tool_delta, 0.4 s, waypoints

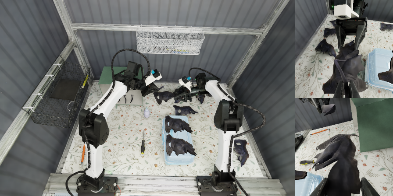R 179 687 569, -95 31 -2, 5 22 97, 46. L 55 608 550, 83 53 20, 22 1 -97, 7. Camera 877, 1 78 62, 100 -1 0

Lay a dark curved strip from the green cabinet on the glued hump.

R500500500500500500495 L506503548487503503496
